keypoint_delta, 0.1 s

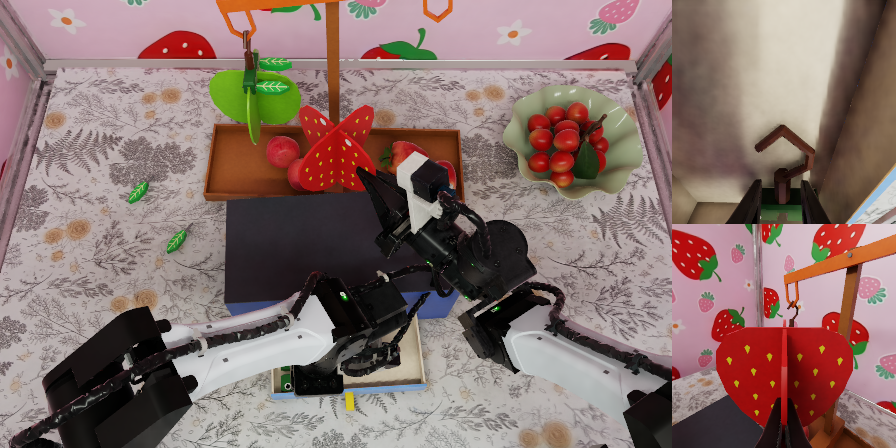R 33 600 351, -71 -12 70, 70 -1 71, 3. L -47 842 166, -18 98 -1, 7 0 -100, 29. Camera 867, -1 90 43, 100 1 0

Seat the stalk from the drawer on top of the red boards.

R500500500503501504497501497 L497505500500500503501501494
